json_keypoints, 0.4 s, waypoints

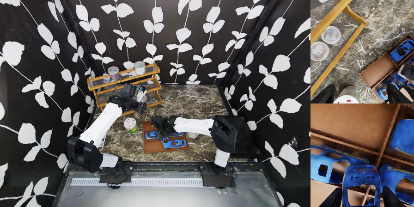R 206 16 55, 25 10 -96, 40 -92 0, 58. L 320 162 227, 50 -34 -80, -54 -84 3, 74. Camera -158 75 873, 61 0 -79, 1 -100 1
{"right": {"points": [176.4, 3.9, 170.5, 190.5, 51.9, 54.6, 221.4, -19.7, 55.0]}, "left": {"points": [260.7, 203.3, 323.2, 295.1, 122.6, 228.8, 345.5, 201.9, 226.1]}}

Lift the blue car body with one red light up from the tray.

{"right": {"points": [176.7, 4.3, 169.1, 192.8, 53.5, 54.0, 222.5, -18.9, 53.8]}, "left": {"points": [261.8, 203.2, 324.0, 294.6, 122.6, 228.8, 346.1, 201.8, 226.3]}}
